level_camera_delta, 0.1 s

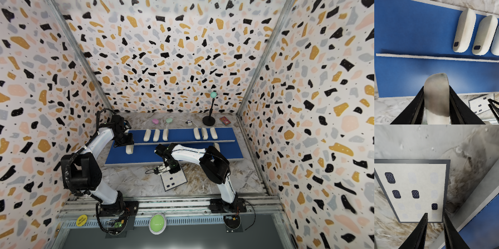R -62 836 340, 0 100 1, -39 -1 92, 27. L -356 745 475, 9 96 25, 98 -12 14, 36. Camera 873, 2 75 66, 100 -3 0

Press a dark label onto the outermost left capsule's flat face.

R500500500500500500499 L500501501500500500483
